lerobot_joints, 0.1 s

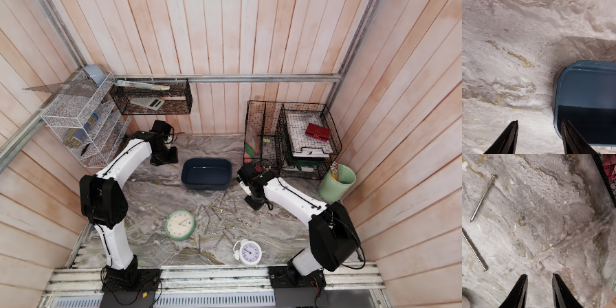R joints 32 86 61 -54 14 -12, 268 -182 96, 26 -11 -96, 64 -73 25, 26. L joints -13 113 102 -59 -2 -17, 447 205 148, 34 -5 -94, 5 -100 7, 45. Camera -119 -63 882, 63 -1 -77, -2 -100 -1
{"right_j1.pos": 31.8, "right_j2.pos": 86.4, "right_j3.pos": 60.6, "right_j4.pos": -53.8, "right_j5.pos": 13.8, "right_j6.pos": -11.5, "right_grip.pos": 29, "left_j1.pos": -13.2, "left_j2.pos": 112.9, "left_j3.pos": 102.1, "left_j4.pos": -58.9, "left_j5.pos": -1.5, "left_j6.pos": -16.6, "left_grip.pos": 52}

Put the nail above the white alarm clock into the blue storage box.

{"right_j1.pos": 34.1, "right_j2.pos": 90.7, "right_j3.pos": 65.1, "right_j4.pos": -61.9, "right_j5.pos": 5.8, "right_j6.pos": -19.3, "right_grip.pos": 28, "left_j1.pos": -13.7, "left_j2.pos": 122.5, "left_j3.pos": 116.6, "left_j4.pos": -73.3, "left_j5.pos": 5.3, "left_j6.pos": -13.7, "left_grip.pos": 51}
